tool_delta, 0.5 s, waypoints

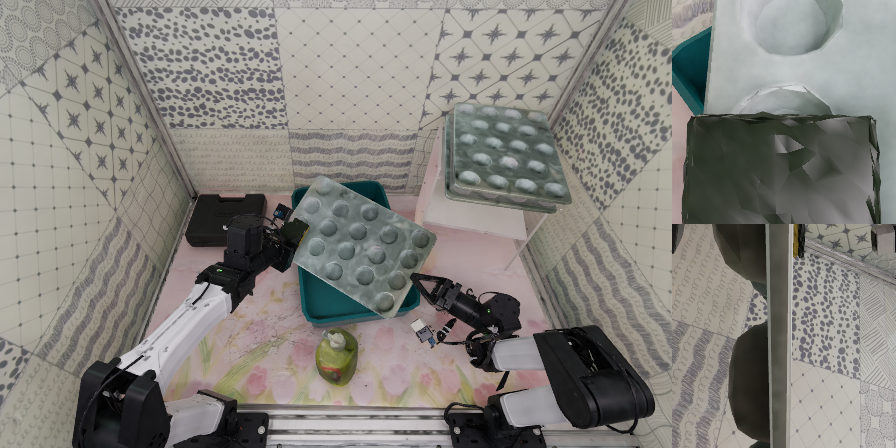R 190 680 396, -83 -12 55, -12 -92 -38, 4. L -117 656 495, 37 49 79, 87 13 -48, 51. Camera 884, 0 77 64, 100 0 0

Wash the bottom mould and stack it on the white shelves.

R495510501496498496496 L492566491498500502496
